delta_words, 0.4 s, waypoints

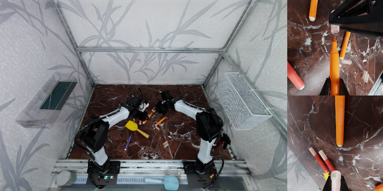R 98 808 501, -51 82 25, 63 56 -53, 14. L 30 793 420, 60 79 13, 75 -49 -45, 14. Camera 884, 1 78 63, 100 -1 0

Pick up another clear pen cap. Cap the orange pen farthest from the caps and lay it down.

R left 1 up 2 near 1 tipaway 0 close 14 L up 1 tipaway 0 close 14
